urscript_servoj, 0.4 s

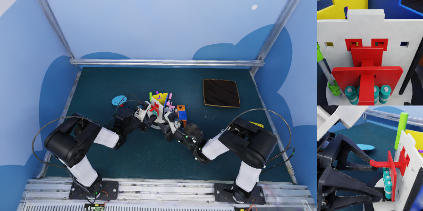R joints 51 105 26 69 1 0, 286 22 115, 66 73 -17, 74 -67 0, 30. L joints -28 98 25 52 14 6, 342 80 93, 69 -64 -34, -69 -73 -1, 57. Camera -123 27 847, 57 2 -82, 2 -100 0
servoj([0.8919, 1.8369, 0.4540, 1.2130, 0.0190, 0.0018]) # right
rq_move(174) # right
servoj([-0.4874, 1.7060, 0.4399, 0.9019, 0.2480, 0.1092]) # left
rq_move(100) # left

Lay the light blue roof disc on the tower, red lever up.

rq_move(173) # right
servoj([-0.4545, 1.5640, 0.3527, 0.8431, 0.2787, 0.1210]) # left
rq_move(97) # left
